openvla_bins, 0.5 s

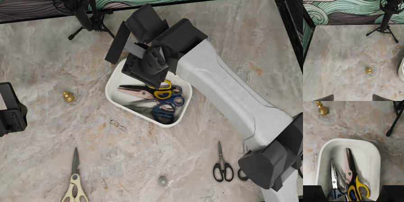R 2 -59 664, -36 12 92, 35 -90 26, 31. L -320 27 541, -11 -47 87, 99 -12 6, 74. Camera 735, 0 -33 -94

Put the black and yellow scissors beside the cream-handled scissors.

128 128 128 128 128 128 108 128 128 128 128 128 128 255
